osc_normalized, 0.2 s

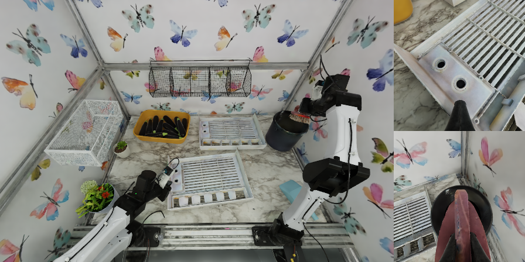R 476 -482 317, 64 -24 -73, -35 -94 0, 17. L 213 176 71, 56 -46 -69, -63 -77 0, 0. Camera -53 42 802, 63 0 -77, -1 -100 0

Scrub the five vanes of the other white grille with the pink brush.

[0.003, -0.003, 0.002, 0.003, -0.001, -0.003, 1.00, 0.000, 0.000, 0.000, 0.011, -0.008, -0.011, 1.00]
